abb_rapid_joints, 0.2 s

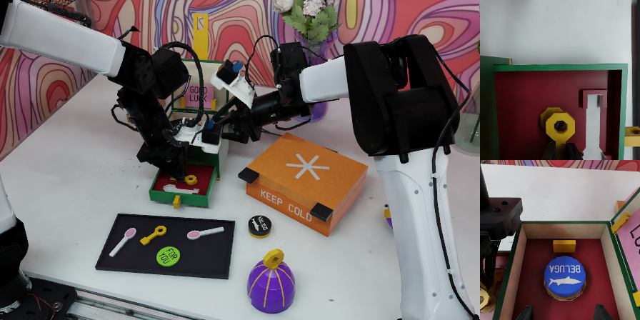R joints 31 130 96 -15 -56 -44, 391 88 103, -9 90 -43, 99 11 1, 44. L joints -23 99 63 -45 16 61, 291 133 50, 3 -33 -94, -99 -11 0, 6. Camera -243 -130 566, 74 20 -64, 26 -97 0
T_ROB_R: MoveAbsJ [31.2,130.2,95.7,-15.1,-55.5,-44.1], vmax, fine, tool0;
T_ROB_R: g_MoveTo 43.9;
T_ROB_L: MoveAbsJ [-23.0,99.1,63.2,-44.8,16.5,61.1], vmax, fine, tool0;
T_ROB_L: g_MoveTo 6.1;

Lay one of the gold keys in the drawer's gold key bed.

T_ROB_R: MoveAbsJ [31.2,130.4,96.1,-16.7,-54.9,-44.3], vmax, fine, tool0;
T_ROB_R: g_MoveTo 44.5;
T_ROB_L: MoveAbsJ [-25.0,100.1,67.0,-48.5,11.9,59.3], vmax, fine, tool0;
T_ROB_L: g_MoveTo 0.0;
